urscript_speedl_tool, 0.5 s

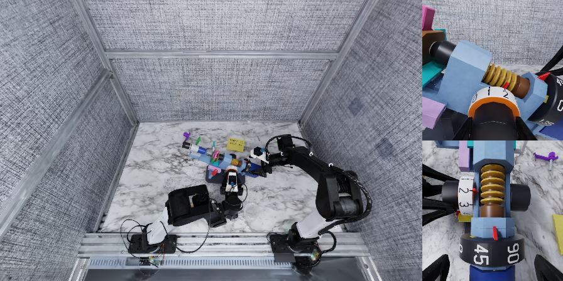R 199 744 454, -82 56 14, 12 -7 99, 85. L 99 758 404, 8 -2 100, 100 -5 -8, 43. Camera 878, 0 78 63, 100 0 0

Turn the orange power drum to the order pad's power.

speedl(in_tool([0.001, 0.001, 0.035, 0.02, -0.02, 0.01]), a=5) # right
rq_move(25) # right
speedl(in_tool([0.000, 0.000, 0.000, 0.00, 0.00, 0.00]), a=5) # left
rq_move(181) # left
